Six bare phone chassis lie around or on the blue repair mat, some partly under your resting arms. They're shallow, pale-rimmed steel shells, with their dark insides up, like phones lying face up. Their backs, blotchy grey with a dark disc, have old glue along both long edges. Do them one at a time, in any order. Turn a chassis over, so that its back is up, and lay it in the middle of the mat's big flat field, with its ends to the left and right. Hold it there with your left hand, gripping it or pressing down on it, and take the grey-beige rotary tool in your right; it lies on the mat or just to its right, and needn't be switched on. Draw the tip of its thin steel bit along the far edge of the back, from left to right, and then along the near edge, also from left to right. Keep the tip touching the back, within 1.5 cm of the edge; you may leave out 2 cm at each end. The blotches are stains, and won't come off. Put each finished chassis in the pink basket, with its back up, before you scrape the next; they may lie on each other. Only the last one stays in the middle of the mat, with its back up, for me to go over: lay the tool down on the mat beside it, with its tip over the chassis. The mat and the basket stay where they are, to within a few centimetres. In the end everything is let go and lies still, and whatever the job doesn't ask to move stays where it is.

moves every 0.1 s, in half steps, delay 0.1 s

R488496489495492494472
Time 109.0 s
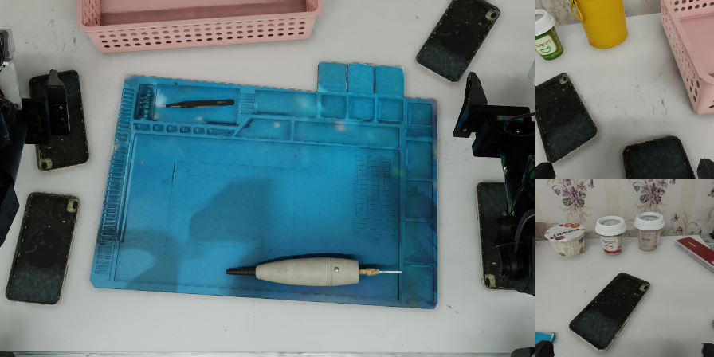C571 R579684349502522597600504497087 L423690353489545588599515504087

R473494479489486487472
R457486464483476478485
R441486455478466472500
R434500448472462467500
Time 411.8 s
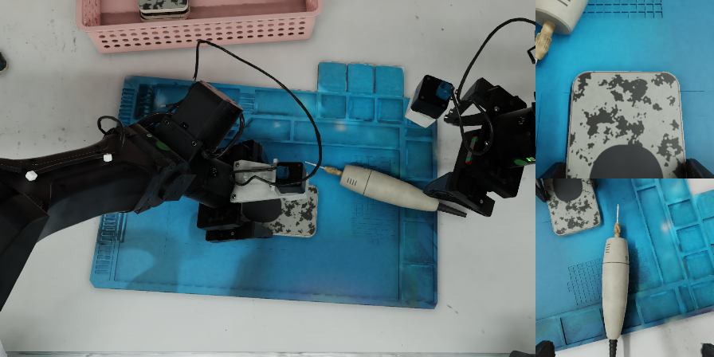C571 R553680321452586516534502594086 L504711315562578496493500400070

L495506494499500502460
L492476504499496502490
L488446513499492502490
L485404528500484500490
L481362543502478497490
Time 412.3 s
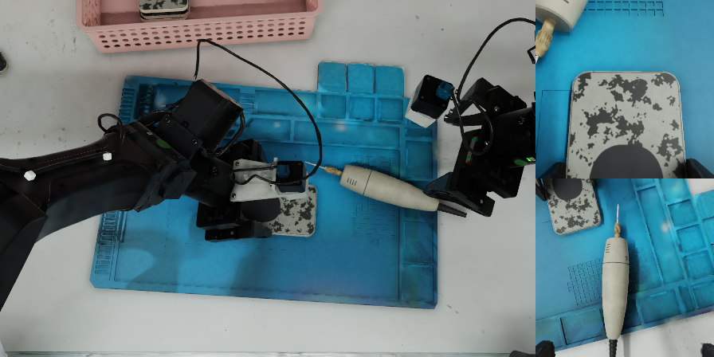C571 R553680321452586516534502594086 L502709315559581495496497400070

L482340566505468489490
L483340579508462486490
L475380580504458488490
L470414577501456488490
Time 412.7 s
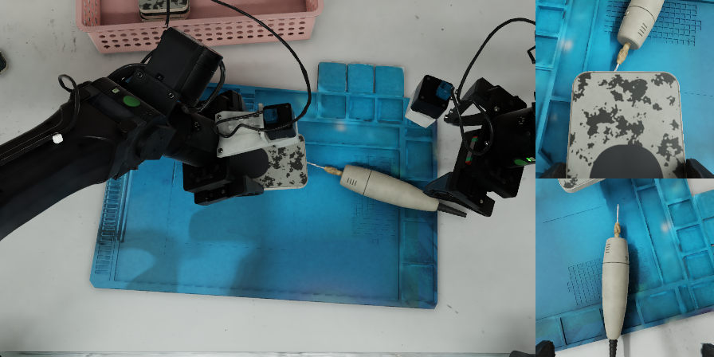C571 R553680321452586516534502594086 L499690328560579510514502401070

L477438560500464490490
L481438565504464488490
L484432577508462486490
L489434573509466484490
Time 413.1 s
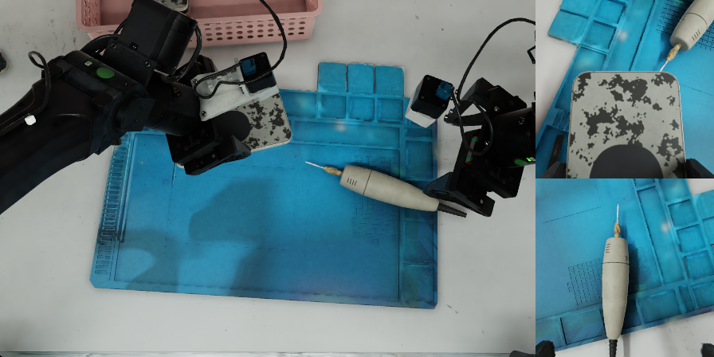C571 R553680321452586516534502594086 L493687336557580519532500405070

L486438581509462484490
L485444587509460484490
L490448579510466485490
L487446587513464485490
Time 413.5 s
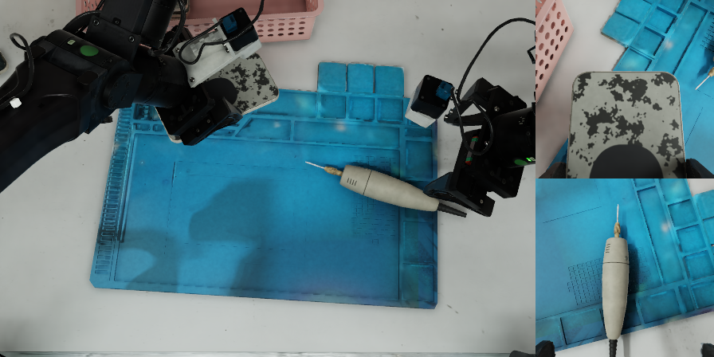C571 R553680321452586516534502594086 L489684345554580528548499412070

L485444593516460484490
L491444585516466484490
L487446591516462484490
L483446596516460484490
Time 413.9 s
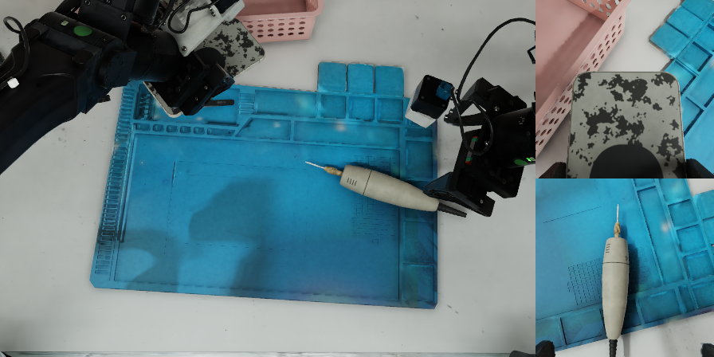C571 R553680321452586516534502594086 L485683355548579538563500422070

L487448587516466484490
L481448592516462484490
L480450597518458486490
L487448587518464486490
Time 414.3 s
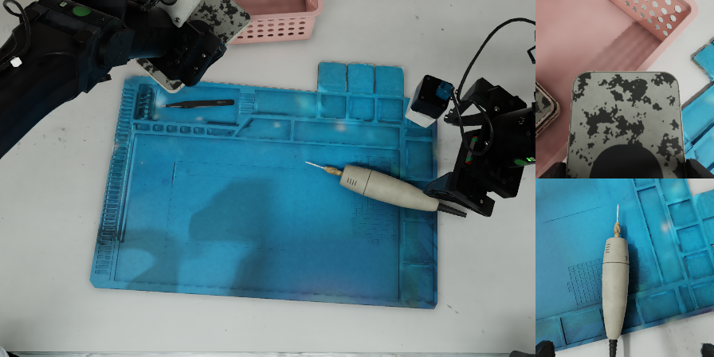C571 R553680321452586516534502594086 L481683366541578547576500435070

L482448590519462484490
L478448597519458484490
L482446588520464485490
L478446593519462487490
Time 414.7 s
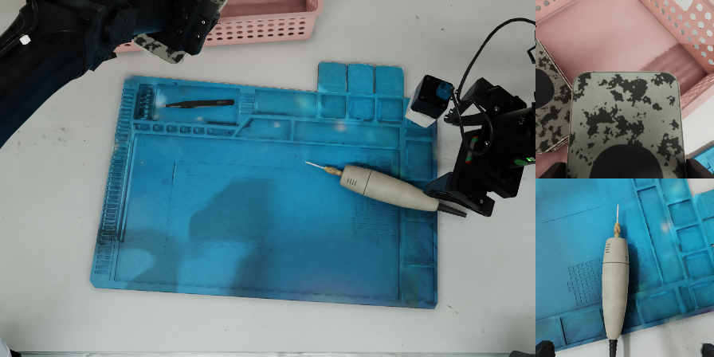C571 R553680321452586516534502594086 L478684376533577555586499450070

L476448596519458487490
L480446587519464487490
L474454585516460487490
L469454588515458486490
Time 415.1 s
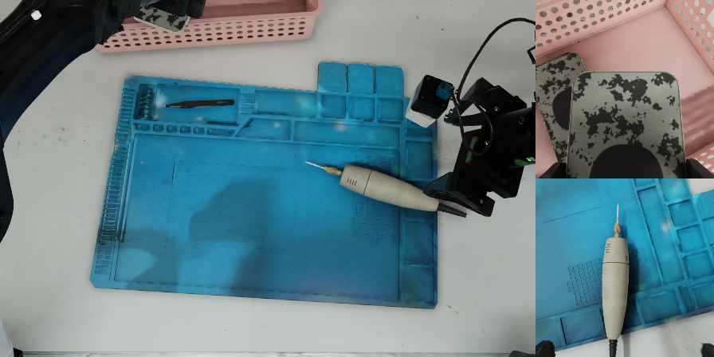C571 R553680321452586516534502594086 L474683388523574563594500466070

L475452580516464487490
L470456580514460488490
L465460580513458489490
L472458574513464489490
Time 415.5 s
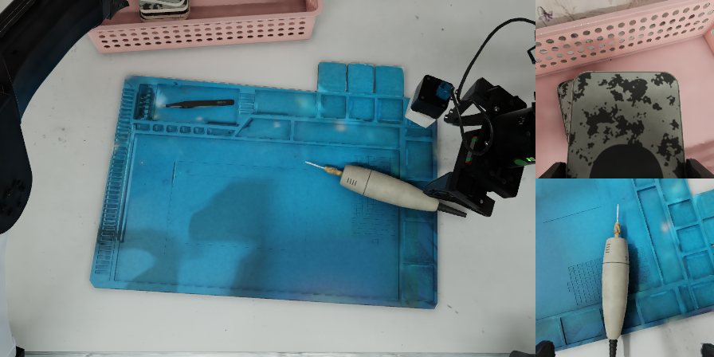C571 R553680321452586516534502594086 L470682401511572569599498486070

L469488561507466493490
L467514550501466496490
L474518547501470496490
L479534527497478498490
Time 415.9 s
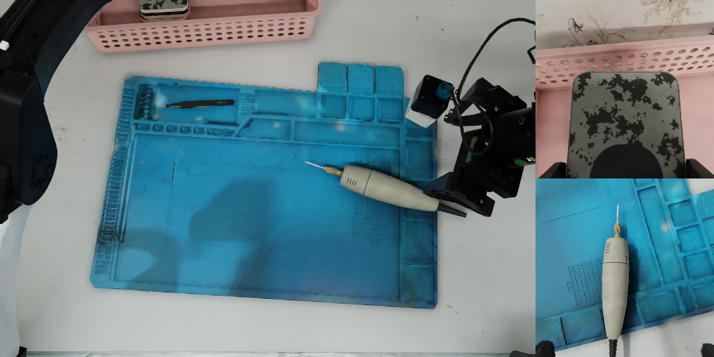C571 R553680321452586516534502594086 L466688410501572569600498501070

L483534507494486498490
L489524502496492499490
L491516506500494497490
L494506508502496497490
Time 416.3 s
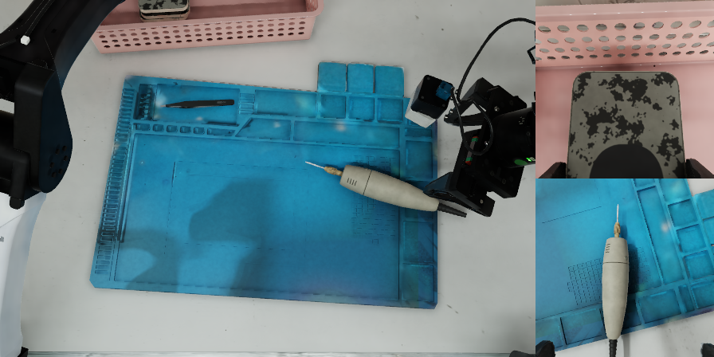C571 R553680321452586516534502594086 L465697408496577563600500505070

L494502508502496497490
L494502508
L494506505502496497490
L494506505502496497490
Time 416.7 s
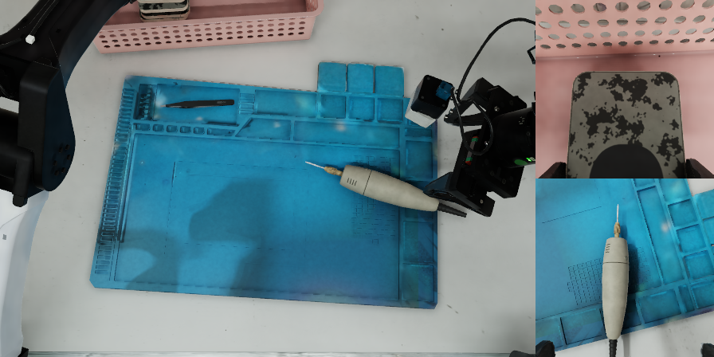C571 R553680321452586516534502594086 L465700408496579561600501505070

L494504508502496497490
L494502508
L494502508502496497490
L494498508
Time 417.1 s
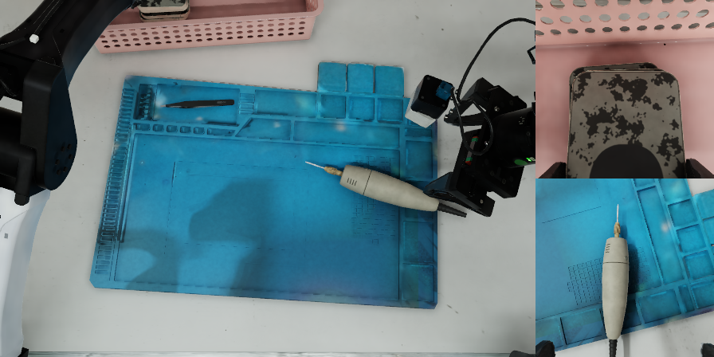C571 R553680321452586516534502594086 L464703407495580560600502506070

L494496508
L494496508
L494496508
L494496508
L494496508
L495496507
L495496507
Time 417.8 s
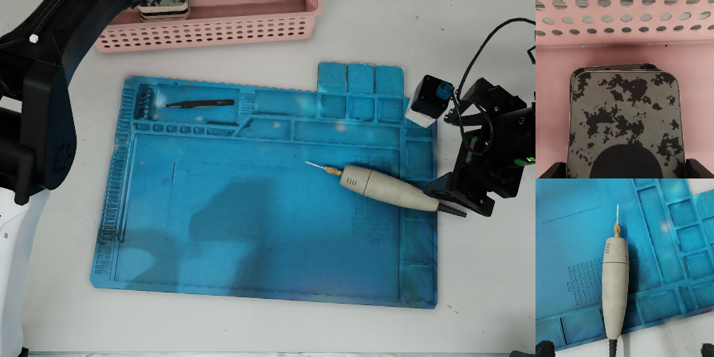C571 R553680321452586516534502594086 L464703407495580560600501507070

L499496504
L502496504
L505496503
L504496501
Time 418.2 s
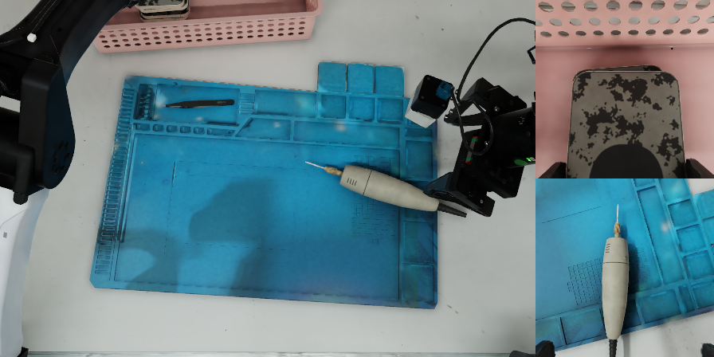C571 R553680321452586516534502594086 L463703408495580560600501508070

L504496501
L504496501
L504496501
L504496501
L504496501
L504496501
L502496501
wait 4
L502498501500500500514
L503498500500500500513
L502498501500500500511
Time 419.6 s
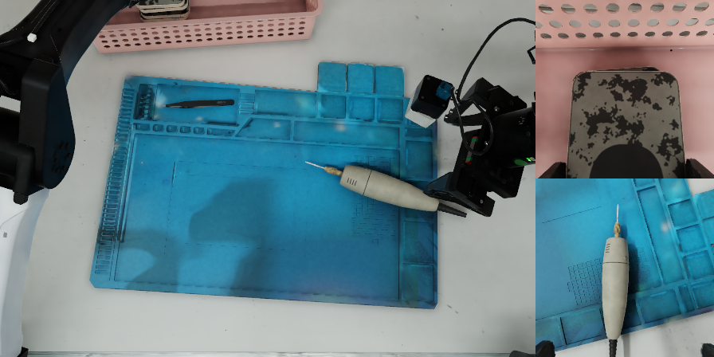C571 R553680321452586516534502594086 L463703408495579561600500508082

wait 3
L500468503506500499500
L501436506512500496500
L492394504519498494500
L482350502526496491500
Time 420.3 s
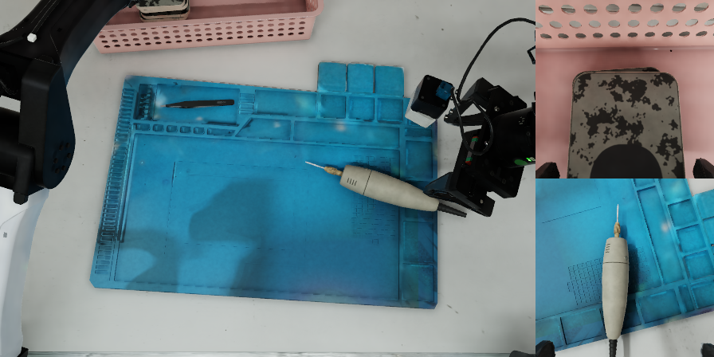C571 R553680321452586516534502594086 L463703408495579561600500508082

L484358501525496493505
L463374493522490493505
L442412478515486493500
L421442463506482495500
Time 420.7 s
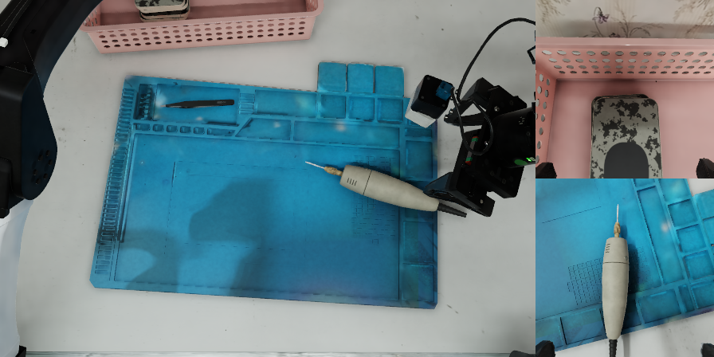C571 R553680321452586516534502594086 L460686407496573568599496510086

L410452458503480495500
L410448461506478495500
L415446461508480496500
L441452473510486497500
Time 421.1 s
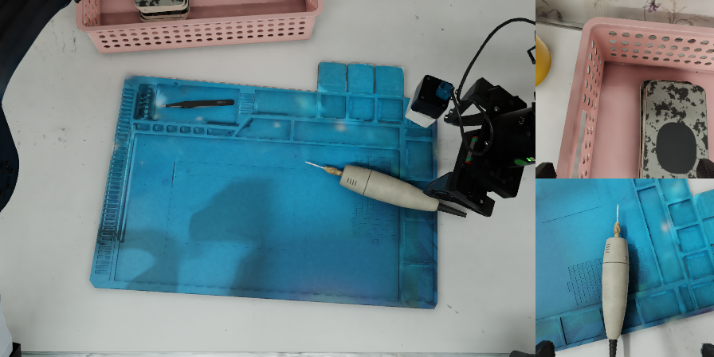C571 R553680321452586516534502594086 L446684400490576565598496520086

L442458471507486497500
L436464466506484499500
L421468456504480498500
L436464466506484499500
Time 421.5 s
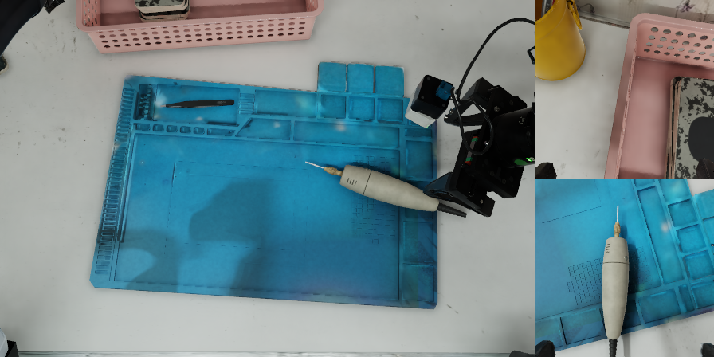C571 R553680321452586516534502594086 L438684395487576563597495526086

L434466468507484497500
L434474465506484499500
L422486454503482500500
L438482466504484498500
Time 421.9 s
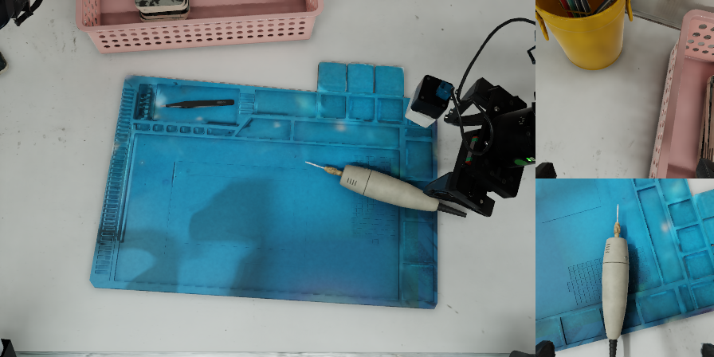C571 R553680321452586516534502594086 L428684390483577561594495533086

L437484468506484499500
L438490466506484499500
L428498456504484498500
L443492469506486499500
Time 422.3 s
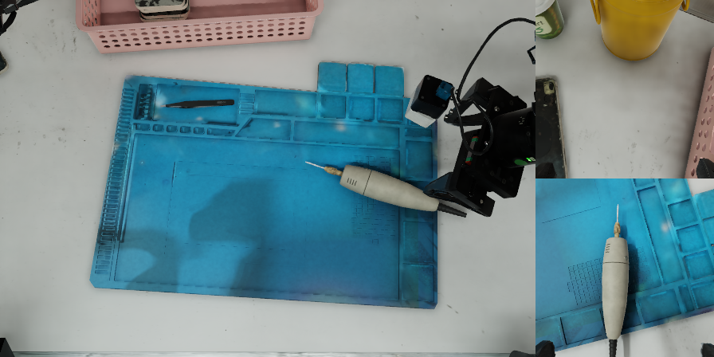C571 R553680321452586516534502594086 L416688383477579557591496542086

L442494471506486499500
L448496473508488499500
L449500468506488499500
L449498471506488499500
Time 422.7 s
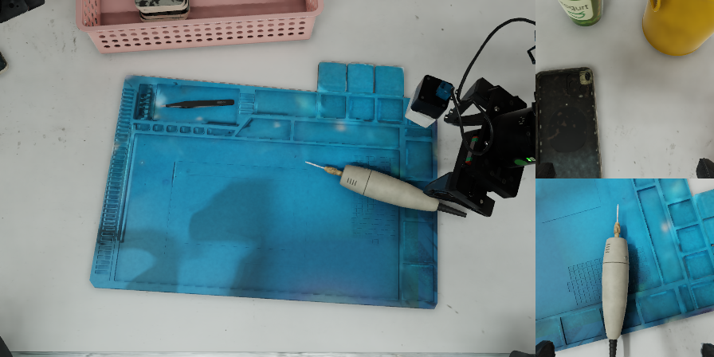C571 R553680321452586516534502594086 L408691379474580554588496548086

L466486483508492499500
L476486485508496499500
L482486487508496499500
L482488487507496500500
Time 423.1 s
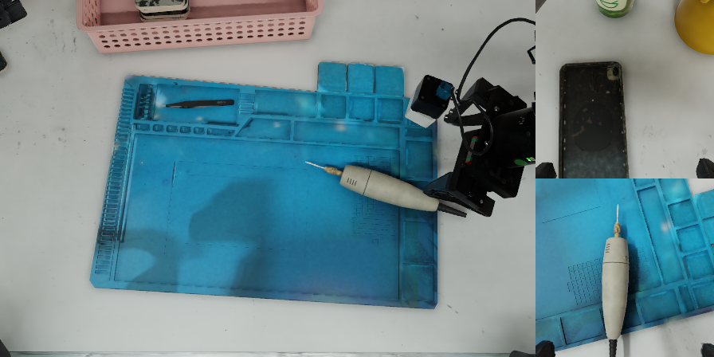C571 R553680321452586516534502594086 L402694376472580552585496552086

L482490487507496500500
L484488488507498500500
L484488488507498500500
L483486490506498499500
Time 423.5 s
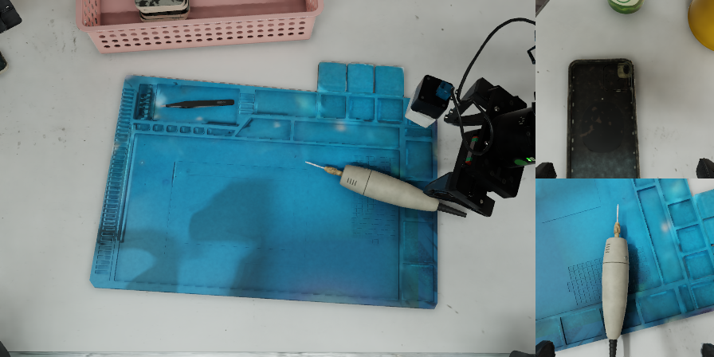C571 R553680321452586516534502594086 L400697375471580552584496554086

L484486488506498499500
L489484492
L494484491
L497482493
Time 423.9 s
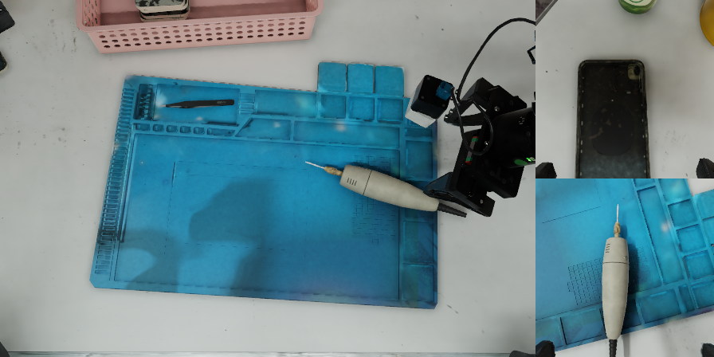C571 R553680321452586516534502594086 L398697374471580552583495555086

L499482494
L499482494
L497482493
L499482494
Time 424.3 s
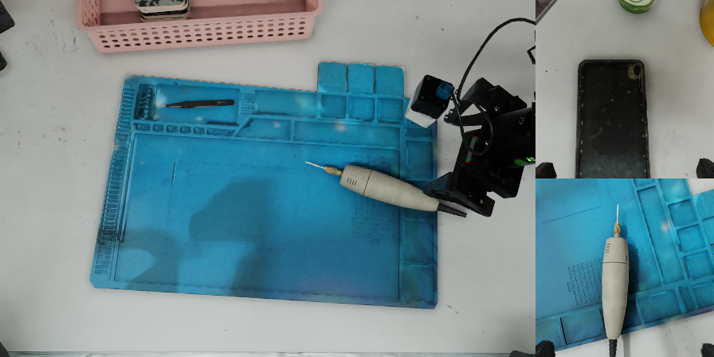C571 R553680321452586516534502594086 L398697374471580552583495555086

L497486498
L500492500
hold
L501504498
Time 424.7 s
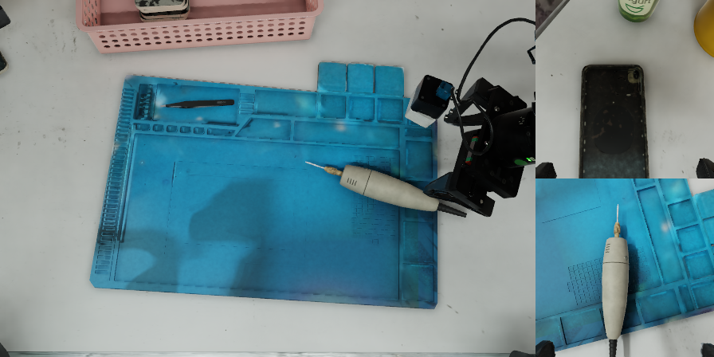C571 R553680321452586516534502594086 L397695374471579554583494555086

L501504498
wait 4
L499530494493496500500
L498554489487496498500
L498558489487494498500
L498572486482494497500
L497574483482494497500
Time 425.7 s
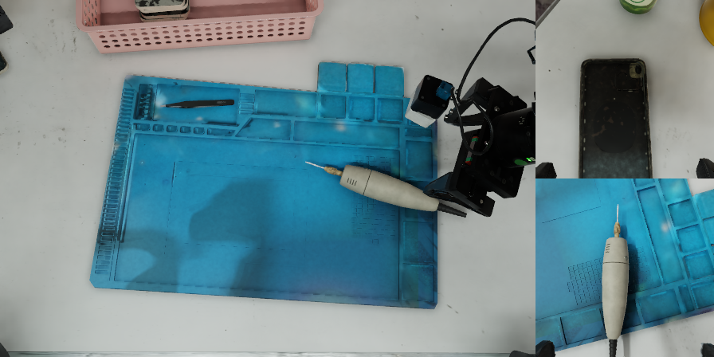C571 R553680321452586516534502594086 L397699373471581551584495555086

L497568483484494498500
L496562485484494498500
L496550488488494499500
L497546490488494499500
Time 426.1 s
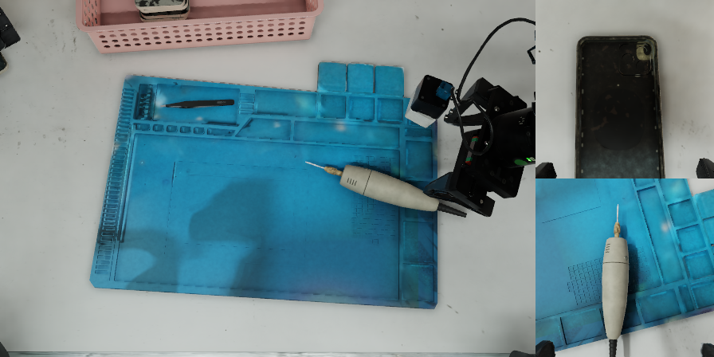C571 R553680321452586516534502594086 L398705371472584547584498555086

L496540492490494500500
L496542492490494500500
L496542492490494500500
L495542494490494500500
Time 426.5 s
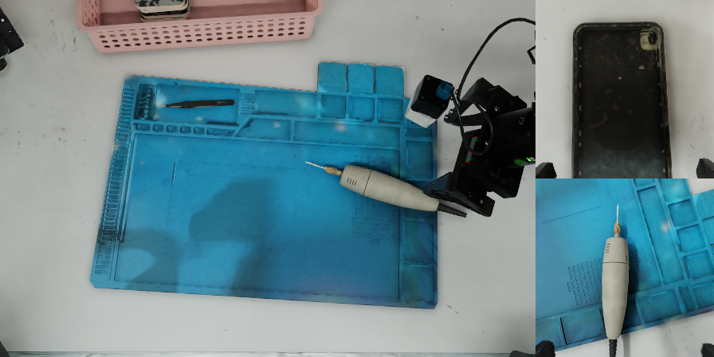C571 R553680321452586516534502594086 L398708371472585544584499555086

L496540495491494499500
L495532497493494500500
L494524498494494501500
L494520501497494500500
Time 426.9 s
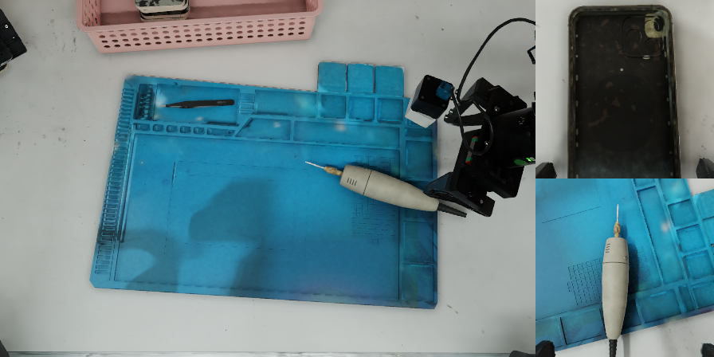C571 R553680321452586516534502594086 L398711370473586543584499555086

L494520501497494500500
L494520501497494500500
L494520498496494499500
L494516498497494500500
L494508501
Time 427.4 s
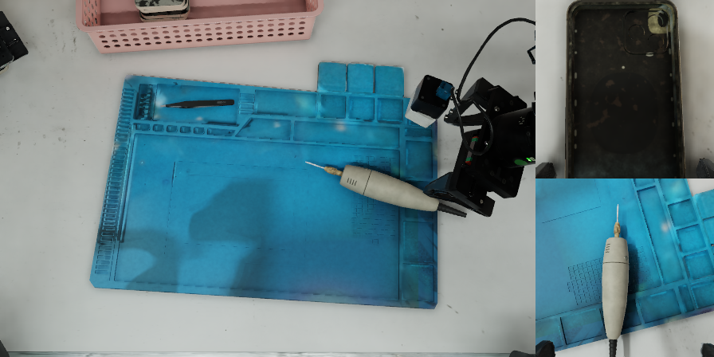C571 R553680321452586516534502594086 L398712370472586542583500556086

L498508499
L500508497
L501508496
L501508496
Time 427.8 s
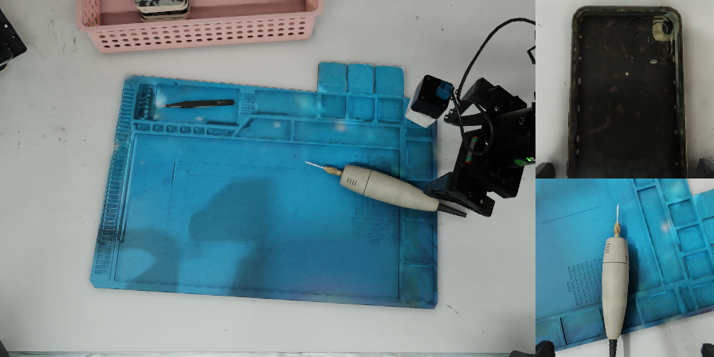C571 R553680321452586516534502594086 L397712371471586542582500557086

L501506496
L502506494496502499460
L502508494496502499460
L503508492496502499460
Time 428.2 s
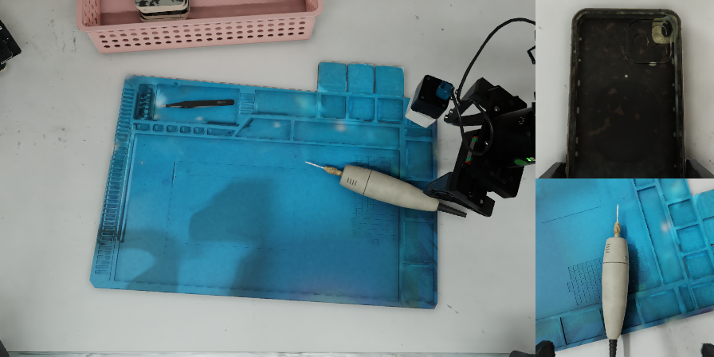C571 R553680321452586516534502594086 L397712371470586542582500558070

L503508492496502499460
L503508492496502499460
L503476492
L503448492
L503444495
